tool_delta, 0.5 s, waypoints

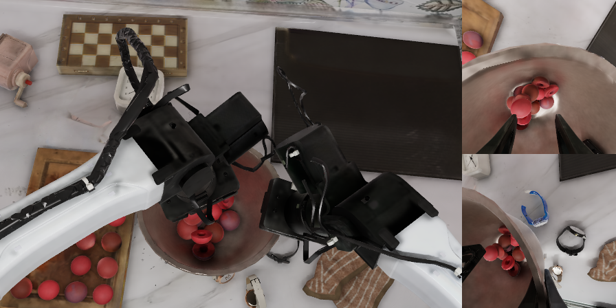R 123 704 241, -27 92 29, 94 32 -15, 8. L 15 702 268, 12 97 20, 89 -20 41, 48. Camera 863, 8 90 42, 100 -8 0

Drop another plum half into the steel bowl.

R500500500500500500492 L551453445509493495501
